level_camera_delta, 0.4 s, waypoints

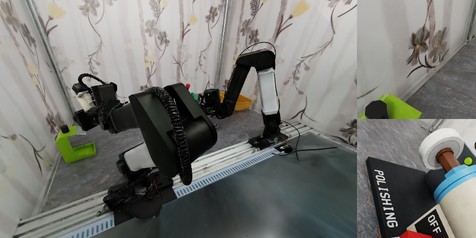R 5 343 694, -97 20 16, 1 -61 79, 33. L -363 251 476, -88 23 42, 43 1 90, 38. Camera 430, 0 48 88, 100 0 0

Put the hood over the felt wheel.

R499500500501500500501 L496538474489484473499
